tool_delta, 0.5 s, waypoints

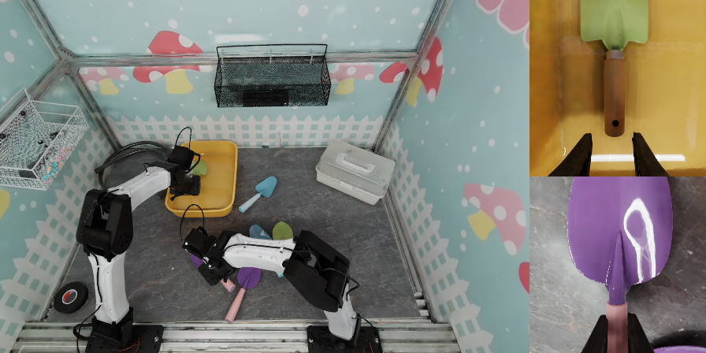R -150 846 298, -22 97 13, 69 6 72, 18. L -277 839 601, 1 92 39, 100 -2 1, 37. Camera 887, 0 78 62, 100 0 0

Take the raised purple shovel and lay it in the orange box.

R532534444534529523482 L473542407453505489521
